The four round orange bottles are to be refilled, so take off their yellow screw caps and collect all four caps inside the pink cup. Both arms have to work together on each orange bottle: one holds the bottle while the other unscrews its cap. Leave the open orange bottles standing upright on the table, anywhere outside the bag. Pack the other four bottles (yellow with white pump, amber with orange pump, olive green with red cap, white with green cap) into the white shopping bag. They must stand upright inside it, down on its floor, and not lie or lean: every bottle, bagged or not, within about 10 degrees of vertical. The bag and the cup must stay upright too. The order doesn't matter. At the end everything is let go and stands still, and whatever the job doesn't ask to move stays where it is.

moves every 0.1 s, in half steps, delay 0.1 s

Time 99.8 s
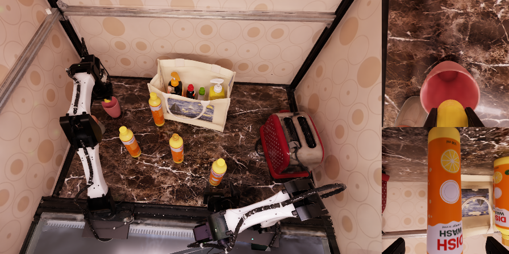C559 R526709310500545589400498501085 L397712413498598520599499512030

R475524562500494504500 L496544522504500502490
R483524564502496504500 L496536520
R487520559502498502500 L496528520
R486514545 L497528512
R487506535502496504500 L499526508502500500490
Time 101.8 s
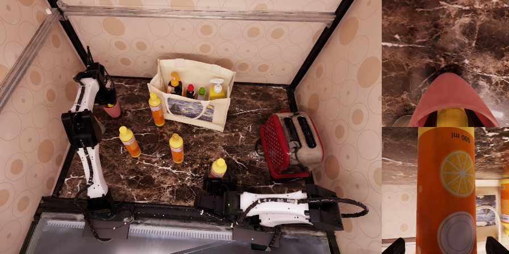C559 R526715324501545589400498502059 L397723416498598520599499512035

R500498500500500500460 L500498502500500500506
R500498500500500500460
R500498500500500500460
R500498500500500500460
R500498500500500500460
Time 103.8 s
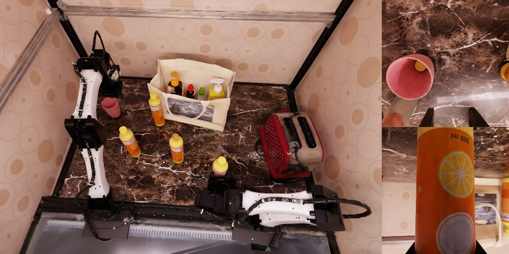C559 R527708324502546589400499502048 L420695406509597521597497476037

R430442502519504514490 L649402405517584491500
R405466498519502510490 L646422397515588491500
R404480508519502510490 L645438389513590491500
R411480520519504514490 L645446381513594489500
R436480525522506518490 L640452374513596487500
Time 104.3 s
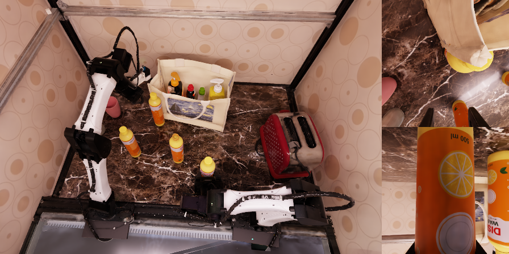C559 R511709323500547588400499501048 L453682386526595518564496423037

R452484526521506516490 L637454368515596483500
R472486522521506512490 L631460363514596481500
R484484519521506510490 L629462361514598477500
R493488515521504506490 L625466361514598473500
R499492514520504502490 L621474359514598471500
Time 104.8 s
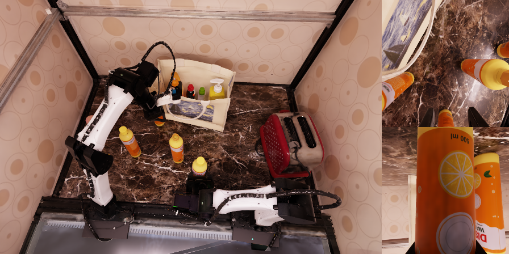C559 R506712324499547588400494502048 L478678363539592502513497401037

R503498512516504499490 L612490352510594471500
R503500510512502497490 L606498349506590471500
R502502506508502497490 L590506356502580476500
R502506504506502498490 L575510369498570478500
R501500506506502499490 L552508397498552482500
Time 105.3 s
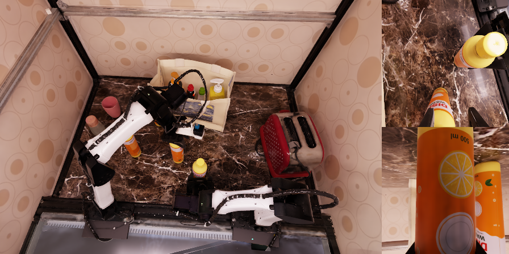C559 R507715324500548588400497501048 L498683336542588478458497409037

R502498506508502499490 L534504423497536484500
R501498506508502499490 L516494454497520486500
R502498506508502499490 L508488471497512488500
R502498506508502499490 L502482482499506488500
R501498506508502499490 L500482482497504490500
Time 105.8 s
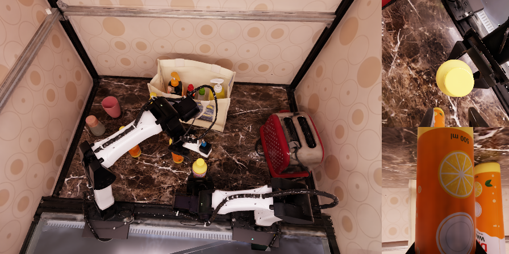C559 R507715324500548588400497501048 L503686328541587471445498416037

R502498506508502499490 L498484482497504490500
R502498506508502499490 L498484480497504492500
R502498504 L499484484497504492500
L499482488499502494500
L499490492
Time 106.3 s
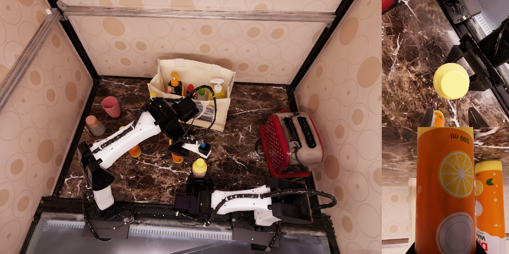C559 R507715325500545589400497502048 L503684326544585470444499417037

L500498496
hold
L500504502
hold
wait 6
L514508497500498500519
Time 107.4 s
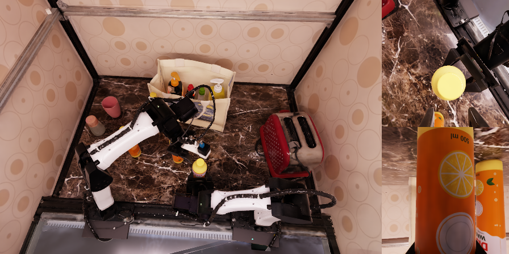C559 R507715325500545589400498502048 L503683326544584469443500418041

L527514490502498500519
L535520485502498500510
L533524483
L525524490500496502500
L520522496
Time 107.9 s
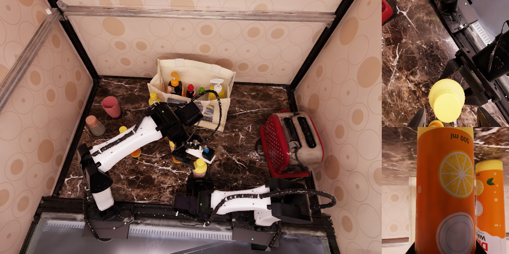C559 R507715325500545589400497502048 L508685321545584469442500418055

L512518501
L508514505
L505512508
L503512508
L503512508
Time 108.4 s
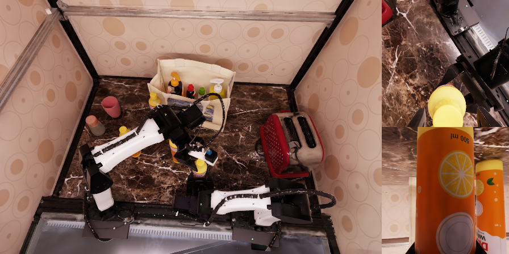C559 R507715325500545589400497502048 L509686321545583469443500418055

L501512508
L501510506
L500508504
L500506502
L502506502
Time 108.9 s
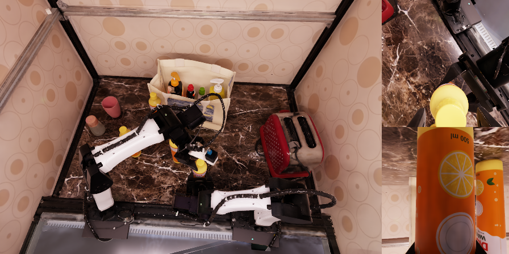C559 R507715325500545589400497502048 L509686322545584470444501417055

L502506500
hold
hold
hold
hold
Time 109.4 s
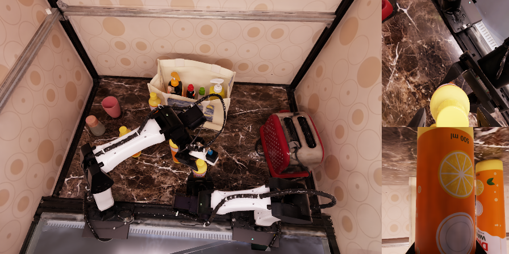C559 R507715325500545589400497502048 L509687322544585470444500417055

L500498500500502500460
L500498500500502500460
L500498500500502500464
L500498500500502500471
L500498500500502500471
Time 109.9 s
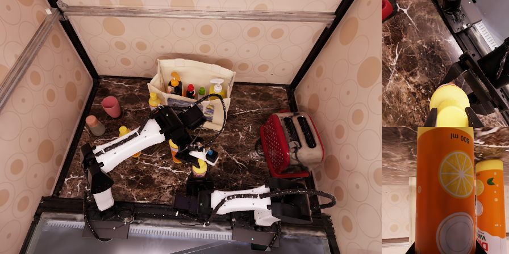C559 R507715325500545589400497502048 L509687322544585470444500417030

L500498500500502500471
L509496513500472500490
L518494529502444498490
L513494531502418498490
L507494532502400498490
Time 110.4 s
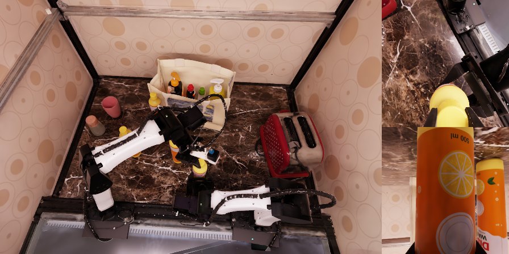C559 R508715325501545589400497503048 L510687322548585479461499408030

L501494532502388498490
L495496533500382498490
L491496531500380496490
L484498529500380496490
L480498528500380496490
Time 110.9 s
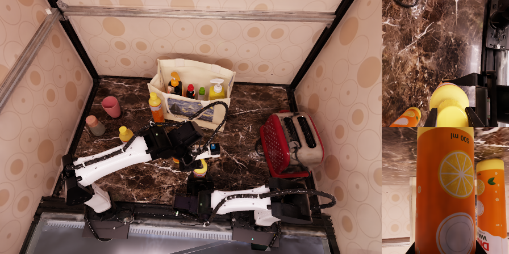C559 R508715325501545589400498502048 L509687323550586511522500403030

L474500526502380498490
L470500523502380498490
L467500519502382498490
L467500515502386500490
L467500513502390502490
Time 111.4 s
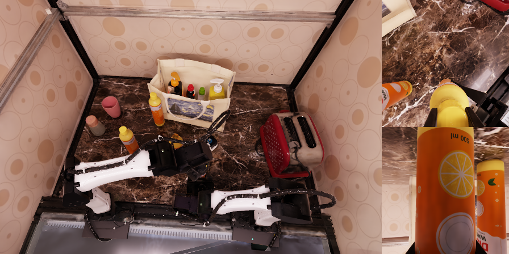C559 R508715325501545589400499502048 L508687323534585540576500435030

L473502510502406504490
L481502508504420506490
L487480511508444499490
L493458517513462493490
L493448513519478488490
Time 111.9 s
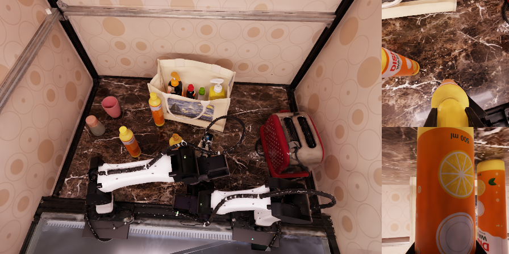C559 R508715325501545589400498502048 L508685323515585550594503466030

L495440506525488486490
L495452506523492488490
L493462509517494491490
L489466515513492491490
L490468519511492491490
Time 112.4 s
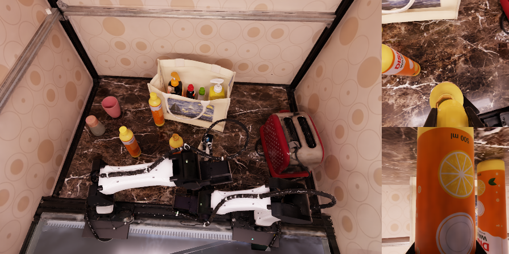C559 R508715325501545589400498502048 L509682321517582555595502468030

L489468517511492491490
L489468517511492493490
L489470515509494493490
L491474511507496493490
L493482507504498496490
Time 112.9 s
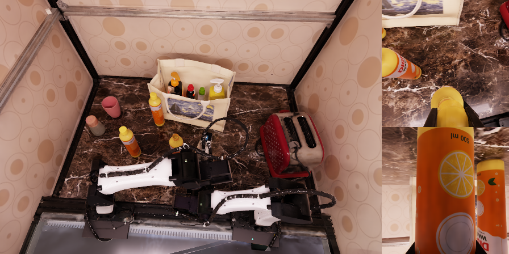C559 R508715325501545589400498502048 L508678323518579559596500471030

L494492504
hold
L500504498
L500506498
L500504498
L500504498
L502504498
L502504498
L502504498
L502504500
L502504500
R500500500498500500540 L485504513496498504490
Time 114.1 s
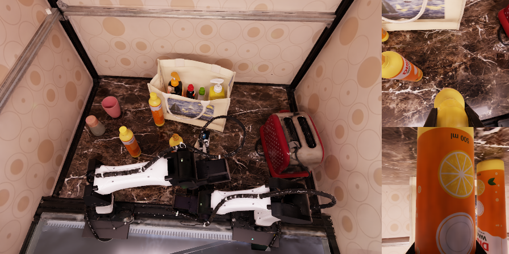C559 R508715325501544590400498502051 L508677323518578560596500471030

R500500500498500500539 L470502527493496509490
R500502500498500500532 L443496561491488511490
R501514494492498499500 L421486589489480511490
R503518494490498497500 L403476611487474509490
R503518494490498497500 L391470618486470505490
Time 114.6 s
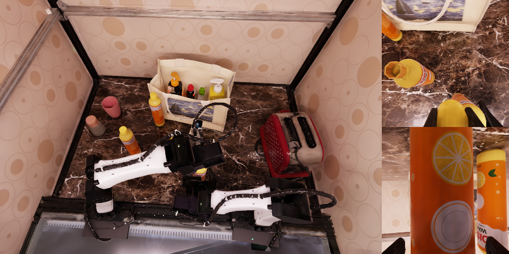C559 R507713326501541591400496503085 L495677341504582557599505487030

R503518494490498497500 L385480616484470505490
R503516494492498497500 L383494610483470507490
R519508482494502495500 L383514606479474508490
R534500473495508492500 L386528604477474508490
R534482455498510494500 L388546602473478508490
